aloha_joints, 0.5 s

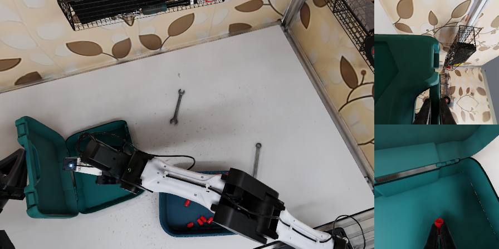R joints 52 144 114 -18 0 -24, 397 196 39, 42 54 -73, 90 -34 27, 4. L joints 22 102 38 68 64 -97, 406 310 214, 73 -68 5, 0 7 100, 14. Camera 159 -4 768, 35 -10 -93, -29 -96 0
[0.391, 1.785, 0.665, 1.189, 1.126, -1.697, 0.15, 0.900, 2.515, 1.991, -0.308, 0.000, -0.411, 0.04]

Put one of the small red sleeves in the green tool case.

[0.391, 1.785, 0.665, 1.189, 1.126, -1.697, 0.00, 0.908, 2.560, 1.978, -0.205, 0.010, -0.391, 0.22]
